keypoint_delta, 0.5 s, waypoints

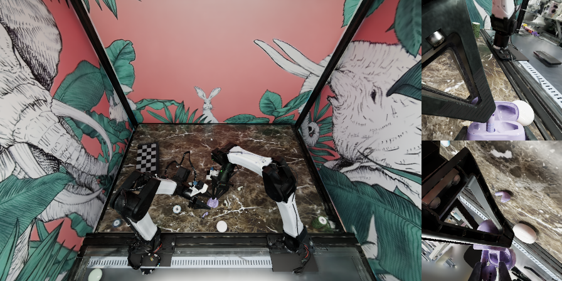R 24 777 300, -39 63 -67, 77 62 14, 14. L -1 806 285, 92 19 -33, -30 -18 -94, 49. Camera 887, 0 77 63, 100 0 0

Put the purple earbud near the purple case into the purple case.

R497506500503503501496498500 L500500500503502510497498490
